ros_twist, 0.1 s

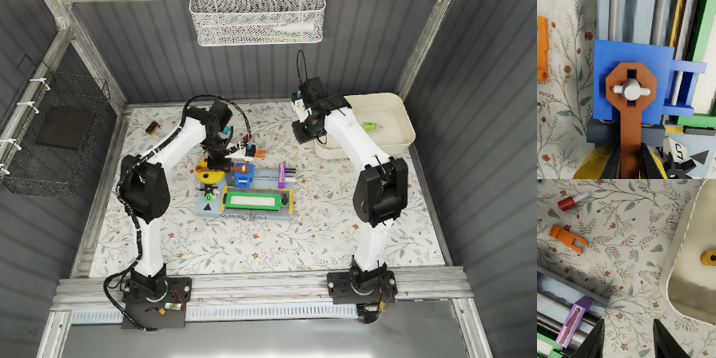R 431 -157 182, 40 15 -90, 38 -93 1, 43. L 365 98 103, -2 -18 -98, -100 1 2, 14. Camera -182 -48 959, 50 1 -86, -3 -100 -3

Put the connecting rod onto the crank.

right_twist: {linear: {x: 0.000, y: 0.000, z: 0.000}, angular: {x: 0.00, y: 0.00, z: 0.00}}
right_gripper: {position: 0.043}
left_twist: {linear: {x: 0.026, y: -0.005, z: 0.000}, angular: {x: 0.01, y: 0.02, z: -0.38}}
left_gripper: {position: 0.000}
